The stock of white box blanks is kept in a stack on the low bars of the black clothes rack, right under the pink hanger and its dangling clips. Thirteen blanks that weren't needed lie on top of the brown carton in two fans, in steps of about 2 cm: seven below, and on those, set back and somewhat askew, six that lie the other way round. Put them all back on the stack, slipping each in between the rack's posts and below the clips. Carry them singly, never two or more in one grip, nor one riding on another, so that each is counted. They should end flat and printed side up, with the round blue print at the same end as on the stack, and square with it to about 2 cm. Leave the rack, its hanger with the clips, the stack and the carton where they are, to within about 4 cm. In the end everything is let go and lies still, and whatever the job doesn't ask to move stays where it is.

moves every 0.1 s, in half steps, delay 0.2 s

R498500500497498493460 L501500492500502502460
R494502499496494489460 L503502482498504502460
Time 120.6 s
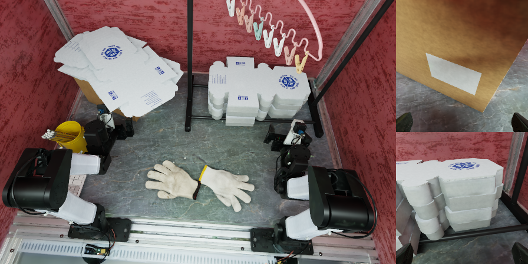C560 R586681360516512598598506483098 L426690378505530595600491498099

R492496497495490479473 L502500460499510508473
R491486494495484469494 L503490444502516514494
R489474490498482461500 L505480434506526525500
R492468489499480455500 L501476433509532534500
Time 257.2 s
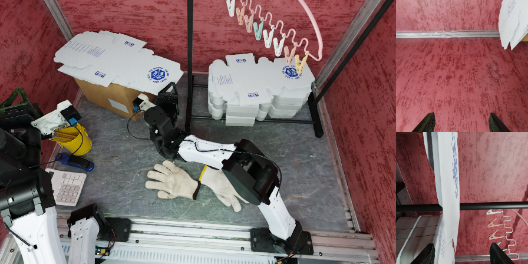C560 R485650381517500598505400499053 L399610340474500597501600500054

R484506499499502496500
R490508498
R496508499
R500504500
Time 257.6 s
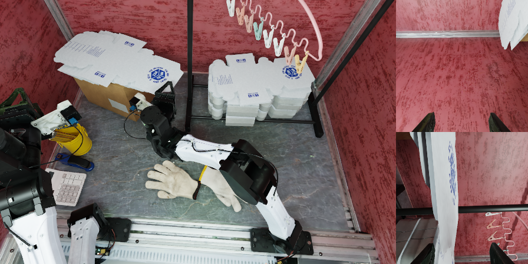C560 R482650381517500599504400499053 L399610340474500597501600500054

hold
hold
R530504501
R559508499496500499500
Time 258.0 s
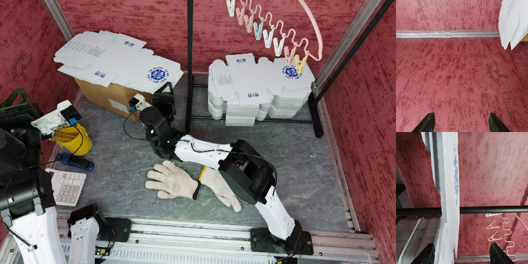C560 R482650381518500598504400499053 L399610340474500597501600500054

R585512499494500501500
R601490500495498505500
R605462503502498514500
R601458500501496516500
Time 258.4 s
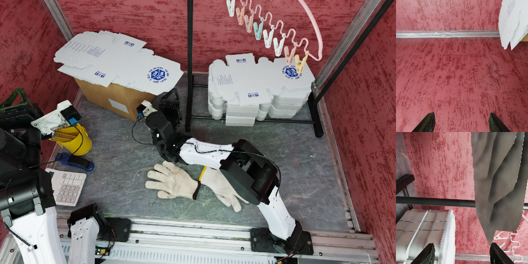C560 R491658380519505598497400505053 L399610340474500597501600500054

R596470497501494516500
R592480496500494514500
R592486496500494514500
R591484498500492514500
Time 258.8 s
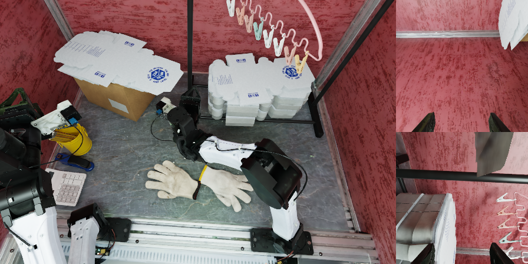C560 R508656381520507598500400507053 L399610340474500597501600500054

R592482496502492514500
R590482496502492514500
R588482496502492514500
R586484496502492512500
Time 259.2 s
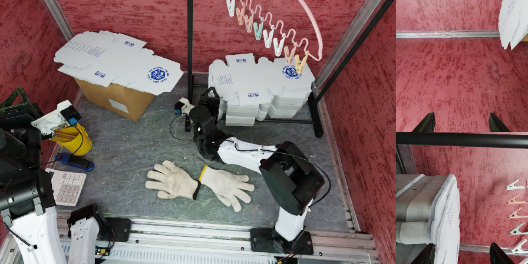C560 R523657381520511597502401511053 L399610340474500597501600500054

R586486494502492512500
R586488494500492512500
R571484489503504507500
R555478485506514503500
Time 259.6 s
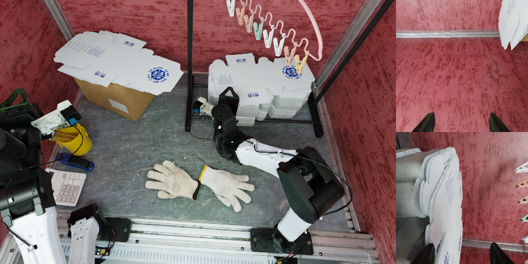C560 R538658381520514597504401513053 L399610340474500597501600500054

R501480484506512501500
R460482485506508501500
R429480489508502501500
R417482497508500501500
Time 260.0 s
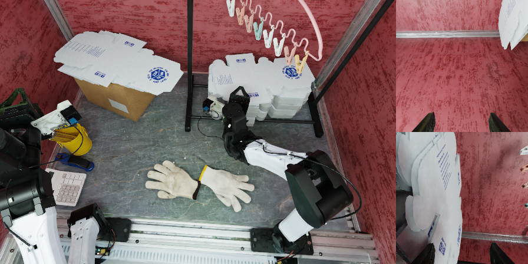C560 R541657380525512596504401511053 L399610340474500597501600500054

R423488498506502501500
R427486498506504501500
R425484498506504501500
R425484498506502499500
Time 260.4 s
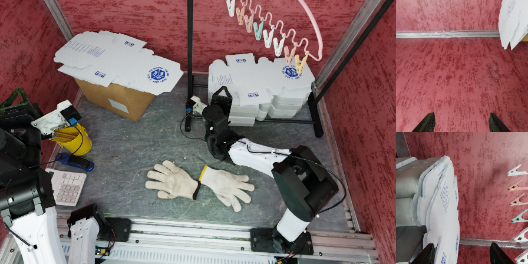C560 R525655380522509597504400509053 L399610340474500597501600500054

R425490498
R425494498505502497500
R425492500
R423492500505502497500
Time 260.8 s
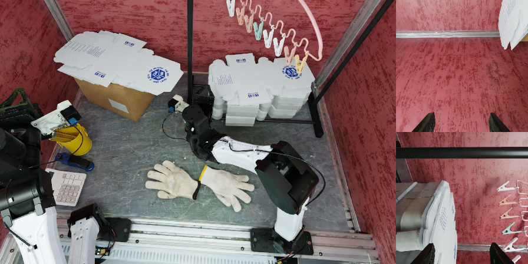C560 R511653381521506598504400505053 L399610340474500597501600500054

R423490500505500497500
R454494499
R458494497
R464494500502502498500
